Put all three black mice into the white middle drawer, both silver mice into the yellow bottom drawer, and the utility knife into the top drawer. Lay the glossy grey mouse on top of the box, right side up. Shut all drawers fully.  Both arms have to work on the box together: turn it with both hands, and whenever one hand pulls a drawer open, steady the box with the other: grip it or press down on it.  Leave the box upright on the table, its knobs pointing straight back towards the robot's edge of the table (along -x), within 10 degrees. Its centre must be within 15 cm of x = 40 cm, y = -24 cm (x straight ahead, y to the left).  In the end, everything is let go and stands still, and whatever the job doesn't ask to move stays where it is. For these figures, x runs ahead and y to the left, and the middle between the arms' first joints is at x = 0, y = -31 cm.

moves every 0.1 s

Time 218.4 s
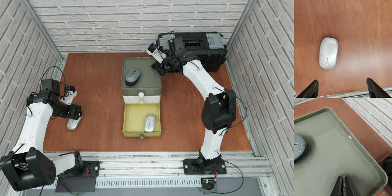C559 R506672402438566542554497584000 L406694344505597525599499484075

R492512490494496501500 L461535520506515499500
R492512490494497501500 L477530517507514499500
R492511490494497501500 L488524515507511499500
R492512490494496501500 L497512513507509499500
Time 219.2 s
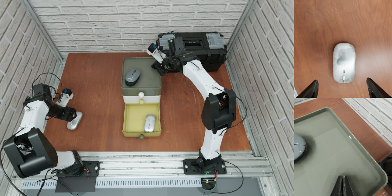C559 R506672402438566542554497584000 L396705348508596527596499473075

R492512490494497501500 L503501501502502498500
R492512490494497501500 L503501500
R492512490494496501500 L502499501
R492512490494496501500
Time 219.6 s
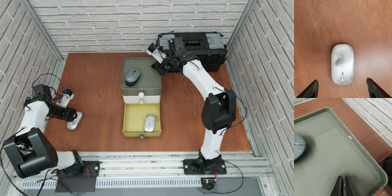C559 R506672402438566542554497584000 L397706349510595528596498472075

R492512490494496501500
R492512490494496501500
R492512490494497501500
R492511490494497501500
R492512490494496501500 L499510500
R492512490494497501500 L499521500
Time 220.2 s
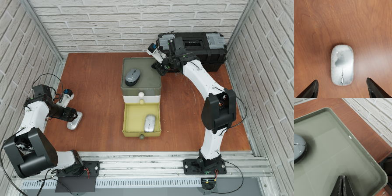C559 R506672402438566542554497584000 L397707348510595528596498472075

R492512490494496501500 L499532501
R492512490494496501500 L499536503
R492512490494497501500 L497534506
R492512490494496501500 L497530507
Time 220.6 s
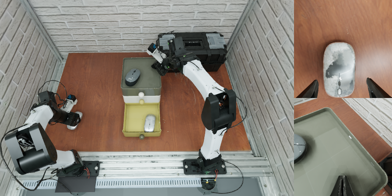C559 R506672402438566542554497584000 L398718347511596527596497472075

R492512490494496501500 L497521508
R492511490494497501500 L497516508
R492512490494497501500 L497509506
R492512490494497501500 L498506504
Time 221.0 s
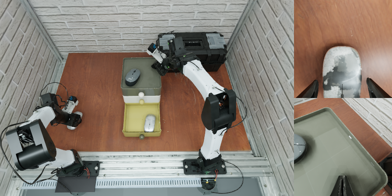C559 R506672402438566542554497584000 L397722348510595529596499472075

R492512490494497501500 L499505502
R492512490494497501500 L500505500
R493512491494497501500 L500505499499500500495
R493512491494497501500 L501505499498500500495
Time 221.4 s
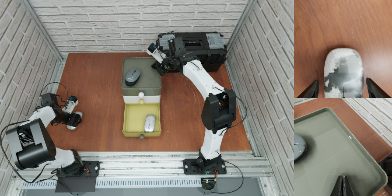C559 R506672402438566542554497584000 L397722349510595530596499472072

R492512491494497501500 L501503499499500500491
R492512490494496501500 L500501500499500500491
R492512490494496501500 L500500500500500500491
R492512490494497501500 L500499500500500500491
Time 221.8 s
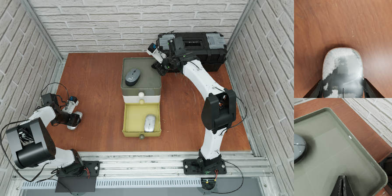C559 R506672402438566542554497584000 L397723349510595529596498472060

R492511490494497501500 L500499500500500500491
R492512490494496501500 L500499500500500500491
R493512491494497501500 L500499500500500500491
R492512490494497501500 L500499500500500500495
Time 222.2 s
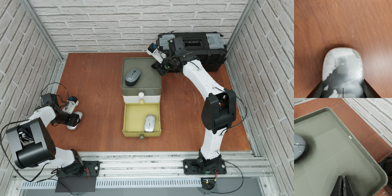C559 R506672402438566542554497584000 L397723349510595529596498472055

R492512490494496501500 L500499500500500500495
R492512490494496501500 L500491500500500500495
R492511490494496501500 L500482500500500500506
R492512490494496501500 L499461501
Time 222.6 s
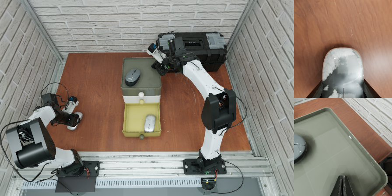C559 R506672402438566542554497584000 L397723348511595528596497472055

R492512490494497501500 L498443502
R492512490494497501500 L509434498502496501500
R492512490494497501500 L523437489501491500500
R492512490494496501500 L545453477497488499500
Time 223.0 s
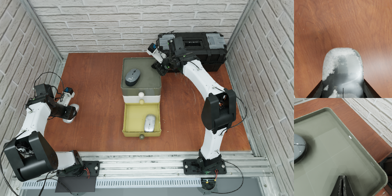C559 R506672402438566542554497584000 L401703350508594533596501473055

R492512490494496501500 L556466471495485498500
R492512490494497501500 L560476472495482499500
R492512490494496501500 L557479477497479500500
R492512490494496501500 L556481484499477501500
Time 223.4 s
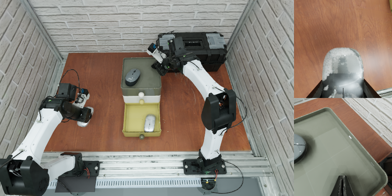C559 R506672402438566542554497584000 L425696342509596528597498477055

R492512490494496501500 L554481490501476501500
R491512490494496501500 L553483496502475501500
R492511490494497501500 L554487500502474501500
R492512490494497501500 L555492504503475502500
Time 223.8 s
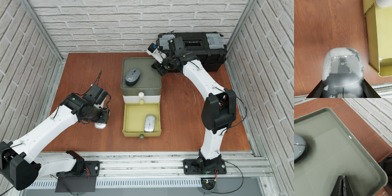C559 R506672402438566542554497584000 L447693338505596526599498487055

R492512490494497501500 L557493506504475502500
R492512490494496501500 L557496511505476501500
R492512491494497501500 L558498514505476501500
R492512490494497501500 L554506517506476501500
